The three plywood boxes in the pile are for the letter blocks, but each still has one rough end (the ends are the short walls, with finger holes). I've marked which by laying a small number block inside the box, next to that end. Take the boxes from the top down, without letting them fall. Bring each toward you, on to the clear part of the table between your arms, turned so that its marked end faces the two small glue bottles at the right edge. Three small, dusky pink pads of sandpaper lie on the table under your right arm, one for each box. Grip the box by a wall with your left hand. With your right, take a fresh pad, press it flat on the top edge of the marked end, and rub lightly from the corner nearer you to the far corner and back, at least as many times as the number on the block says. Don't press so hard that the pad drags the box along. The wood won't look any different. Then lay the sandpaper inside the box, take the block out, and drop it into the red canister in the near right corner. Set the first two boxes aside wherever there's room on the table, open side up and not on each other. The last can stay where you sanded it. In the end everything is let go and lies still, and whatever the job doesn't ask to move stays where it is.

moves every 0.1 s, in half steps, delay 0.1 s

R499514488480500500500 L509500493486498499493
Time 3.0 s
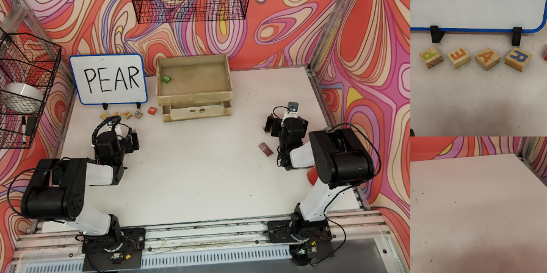C559 R574697391517533593598498483098 L413700374481544588598508517099

R498528476462498503500 L515502485470498497493
R493510461447494506500 L530454497468498495483
R486486457441492509500 L545410512470498494487
R477478440437486511500 L556388521473498492480
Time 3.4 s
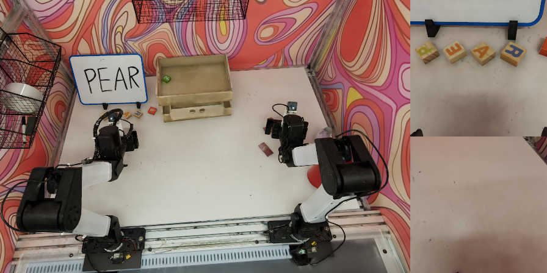C559 R573698388515547587599495485098 L416695375482552584598509515083

R473490419429482512500 L561392519469498491486
R468510399421478509500 L567418516463498491482
R465516389417476509500 L573432516460498493489
R465510387417474505494 L586454527458498492486
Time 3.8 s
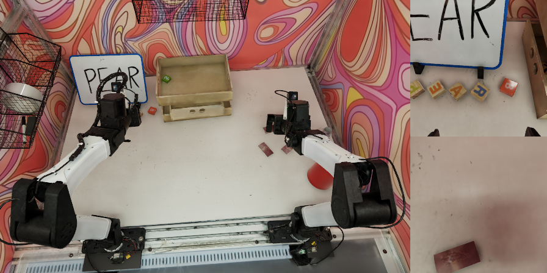C559 R569691381506569572600497494098 L428671384488557582599504512059

R465500387419472503494 L595468534458500494491
R467490389424470500495 L588482546464500495489
R465490391424470498500 L578492553470500495494
R464496403430472496500 L546510550478498496500
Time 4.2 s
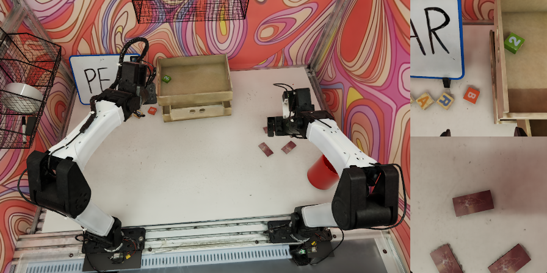C559 R565688370498589546600499506092 L445661395493567574600501508043

R467498413436474495500 L526520548484498499500
R475496438454480494500 L509524531488500499500
R481492458470486495500 L502518522492500497500
R490494473482492498500 L501508510
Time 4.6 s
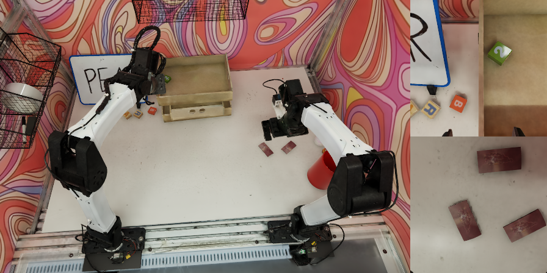C559 R560687362496597522598500518092 L450664403493572569600502508042

R496494482488496499500 L499500506
R497496486492496499500 L500496504
R497496490494496501500 L498498504
R497494492 L498498504
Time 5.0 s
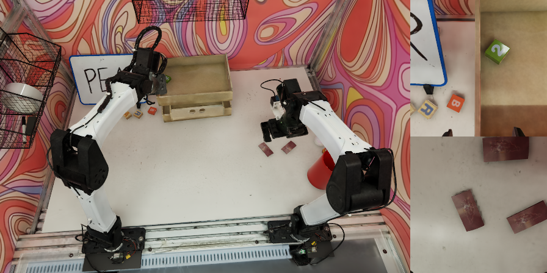C559 R560687360497598518598500520092 L451665404494573568600501507042

R497494492 L498498504
R497496494 L498498504
R498498496 L498500504
hold
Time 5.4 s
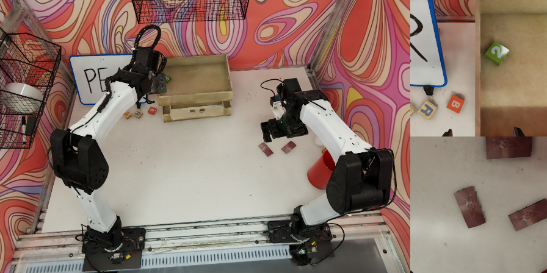C559 R559686359496599516598500521092 L451664404495573568600501507042

hold
hold
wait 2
R500504502498514500500 L498514504492500501500
R500510502496526498500 L498528506484502501500
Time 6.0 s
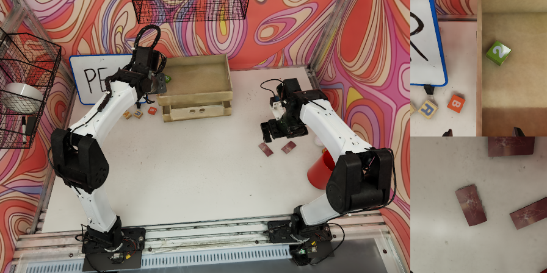C559 R559686359496599515598501521092 L450664404494574567600501508042

R498518502490540497500 L494544522476502500500
R498524502486550497500 L491556531470502499500
R500526504486556497500 L493554540476502500500
R502528502486560497500 L495550536482502498500
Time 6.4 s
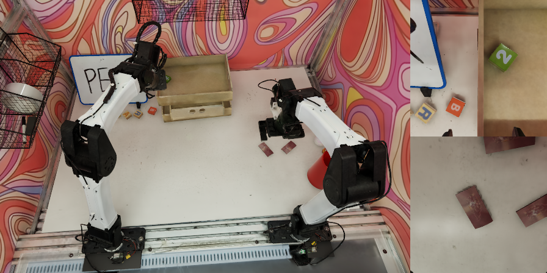C559 R557689359497599510600503506092 L449669411494579561600501509042

R502528500486560497500 L498542522488504501500
R500526502486558499500 L501530516494504501500
R500526502486558499500 L501518508
R498528502484558501500 L500510502
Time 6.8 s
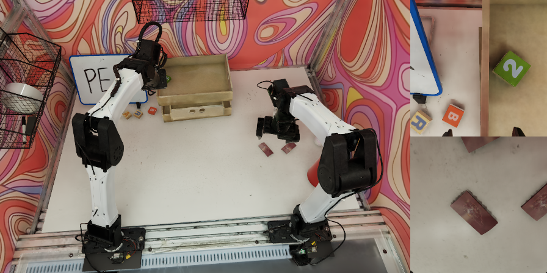C559 R557693361499600504598502479092 L449676416495583556600500509042

R496528502484558503500 L500504500
R496528502484558505500
R494528499485558507495
R496528500485560509495
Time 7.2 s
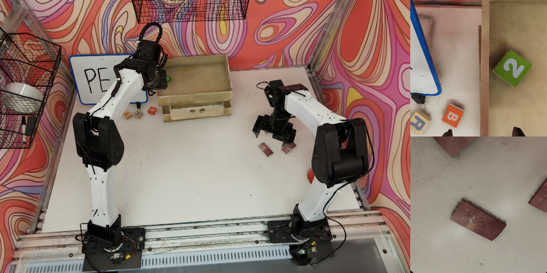C559 R555698362497600497590501456091 L449676416495583556600500509042

R498528502485560509500
R496530506487560509500
R495530508489558509500
R493530509489556511500
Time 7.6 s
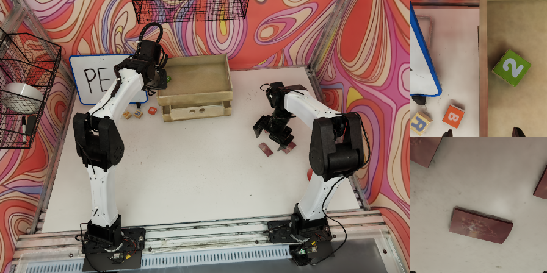C559 R554702362490599491574501433087 L449676416495583556600501508042

R497532508491548509500 L498504500
R500538504491540507500 L498504498
R502542500494528503500
R505546492494518501500
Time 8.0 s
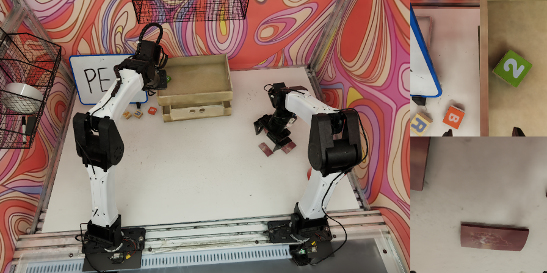C559 R553706365483598492559503419087 L449677416495583556600501508042

R505550488494510499500
R507550487494506498500
R507544485494506498500
R507536483492506497500
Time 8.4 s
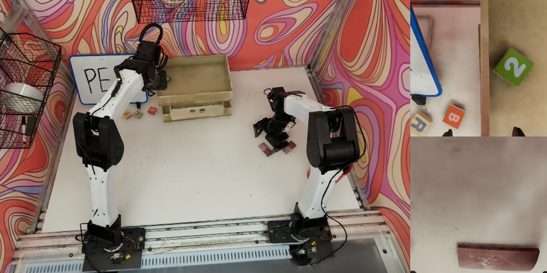C559 R553711365482598491556503417087 L448677416495583555600501508042

R507526483494506498500
R507518485494504498500
R509516483494504498500
R509514483494504498500
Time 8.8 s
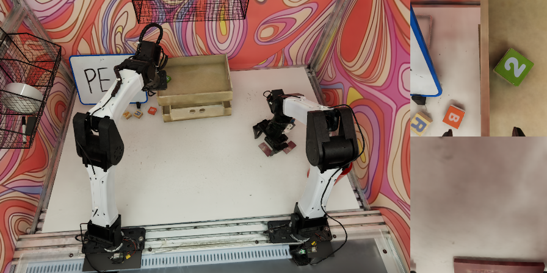C559 R553714365482598491555503417087 L448677416495583555600501508042

R509514483492504497500
R510514481492504497500
R507512485494504498500
R505508488494502498500
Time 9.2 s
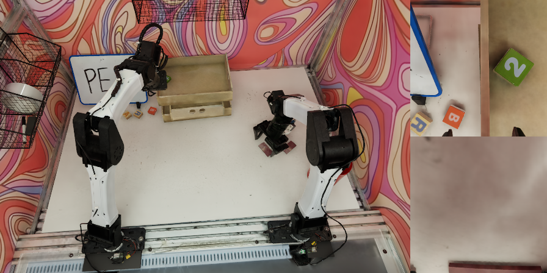C559 R553714364482598491555502416087 L448677416495583555600501508042

R503508486
R503508488
R503508488
R503508488
R503508488
R503508488
R503506488
R503508488
R503508488
R503504490 L498484496498498500500
R501502494 L497472490494498501500
R500502496494500498495 L502442494502498500500
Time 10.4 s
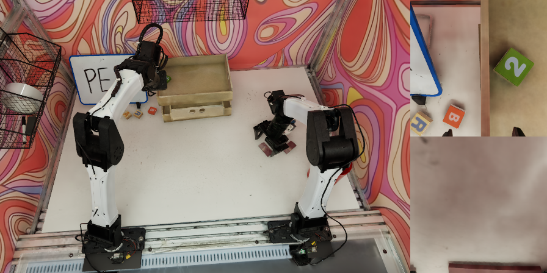C559 R553714364482598491554502416087 L448677415495583555600502508042

R500500498496500498495 L508422501510496499500
R500500500496500500492 L520454482512498499500
R498500504498500500494 L529480462512498499500
R498500506498500500491 L529518468502500500500
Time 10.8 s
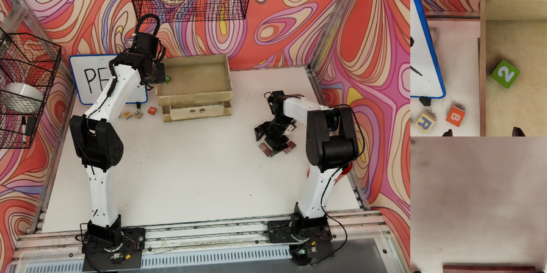C559 R554714364482598489554501416079 L449669414495581558600500508042

R498500506498500500494 L526534496496500500500
R498500506500500500491 L514544529
R498500506500500500494 L505560537
R498498500498500500460 L505570537
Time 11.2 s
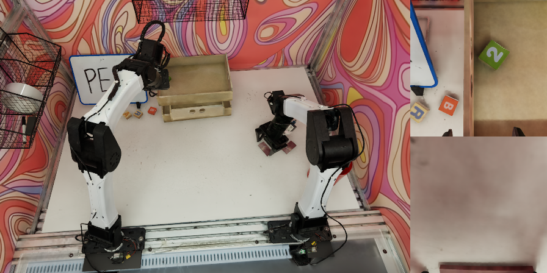C559 R554714364482598489553501415068 L453671411496582558600500506042

R500498498496498498460 L501568534
R503478490494498498460 L500556526498498500487
R503458484492498497460 L496552518496498502487
R507420483494490498460 L497548512494498501475
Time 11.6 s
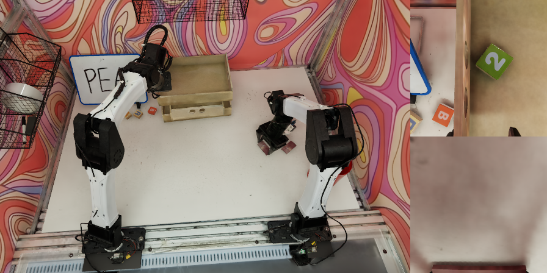C559 R554714363482597487553498415058 L453676414496581558600500507033

R511386491500482496490 L501546506492498501482
R525358492512458497490 L509542509494500498479
R538344483522438498490 L515540511495500494488
R551342472528424498490 L534472531514502473495
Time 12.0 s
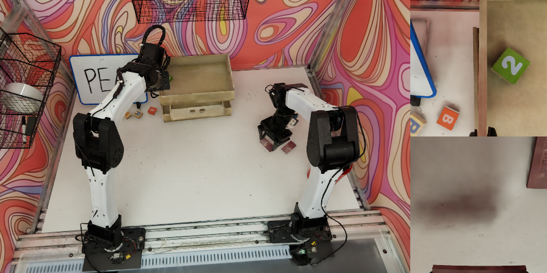C559 R555702362484597484561497421058 L451677415495581559600500509006

R557346469530418499490 L548404550534502453495
R550368476528430498490 L547368542534502453495
R542388483526444498490 L535334533536500457495
R525426492520464498490 L521326508529500470495
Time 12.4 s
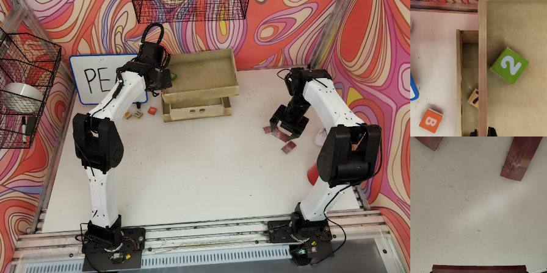C559 R562682359487599492583506444058 L455673417504579561599489507006

R514452497516480497490 L512342481520500480495
R506466501512490499490 L513374443509510489495
R504470504514494499490 L517398421504522494495
R503470506514496499490 L513424423508548499495
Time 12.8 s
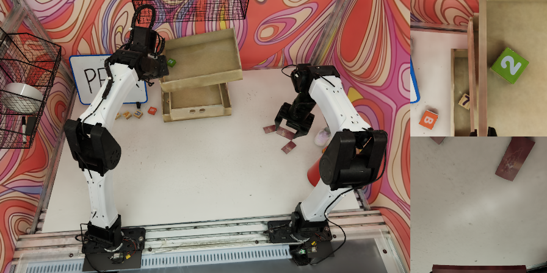C559 R564678358487599493587508452058 L455657414509576564598484505006

R503470506514496499490 L504448432510570503495
R503470506514496499490 L503478444510586503495
R503472506514496499490 L494496455508592503495
R503478506510498499490 L504504454506594501495
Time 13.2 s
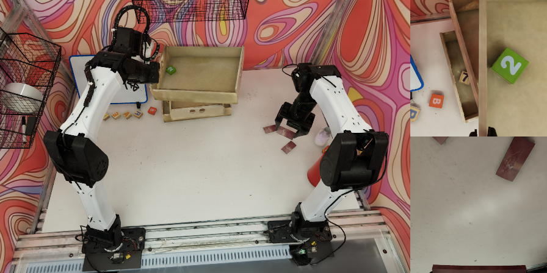C559 R564677358488599495588509453058 L453654402524578557597487478006

R504490504 L519504445504596496495
L537504439503598492495
L546508434499598490495
L552512432497596488495
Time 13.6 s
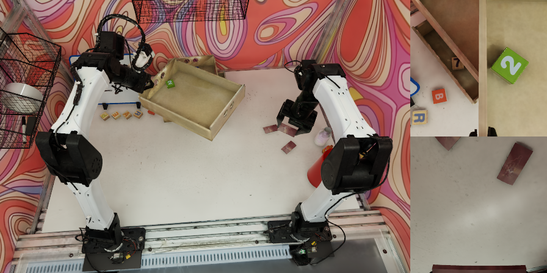C559 R564674359488599499588510454058 L450657395541581542580490441006

L554514430495592486495
L561514423491588485495
L565512417489586483495
L573512422493582483495
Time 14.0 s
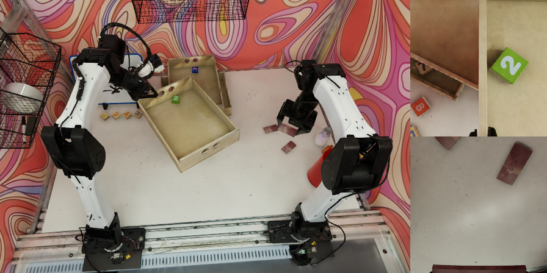C559 R565674359488599499588510454058 L454661387552582522550491414006

L579518422495576484495
L576546436497560484495
L566572453500544482495
L547608466497524484495
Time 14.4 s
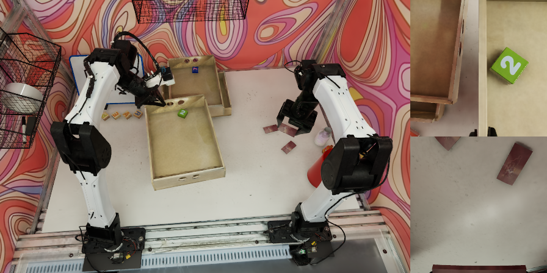C559 R565674359488599499588510454058 L461667380556582505518493402006

L534612481505512482495
L529598484512506481495
L529590488514504481495
L526576496515504485495
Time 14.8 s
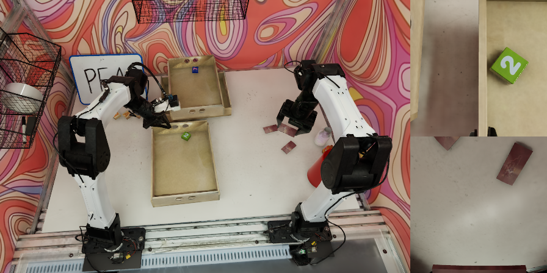C559 R565674359488599499588510454058 L462692374556583498512490401006

L522566504515506489495
L515550507517506493495
L509548507514506499495
L504540496506504502509
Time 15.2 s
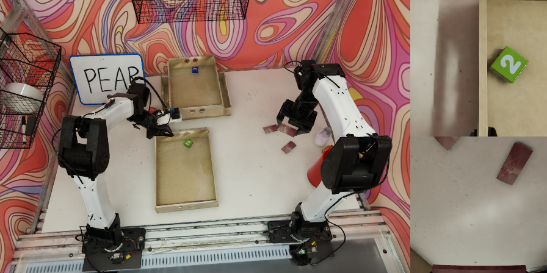C559 R565674359488599499588510454058 L462703373558581504510498401006

L503542490
L503532486494504503514
L505524482490504503505
L507486483489504493527
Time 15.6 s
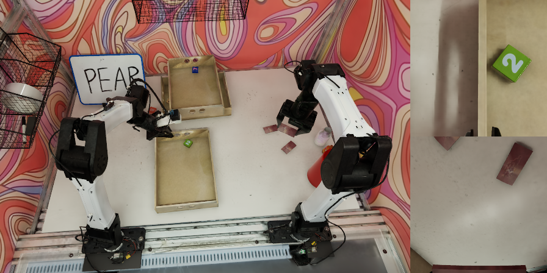C559 R565674359488599499588510454058 L462704373558581507511501401013

L511452483489502485523
L516420497494490479516
L521392514502476474500
L539396495506438474500
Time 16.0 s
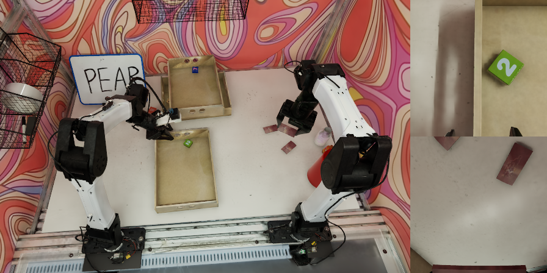C559 R565674359488599499588510454058 L463699373560580507512500401038

L555416470504406476500
L568458425498382480500
L579476418498368482500
L567488419501360486500
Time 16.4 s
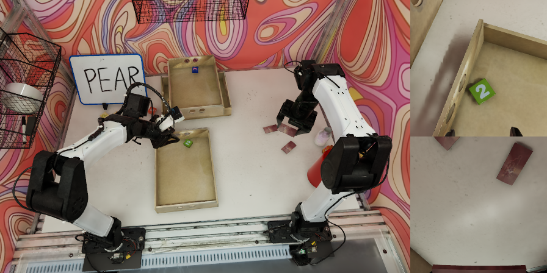C559 R565674359488599499588510454058 L471689360557575532548502412038

L553492422503352488500
L545492415509352491500
L536494409511354493500
L540494405512362497500
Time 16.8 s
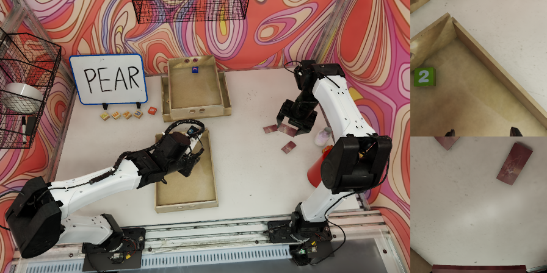C559 R565674359488599499588510454058 L487688340535575556584500447039

L554486408516372499500
L560494435514396499500
L558510457512420501500
L518522498509446507500
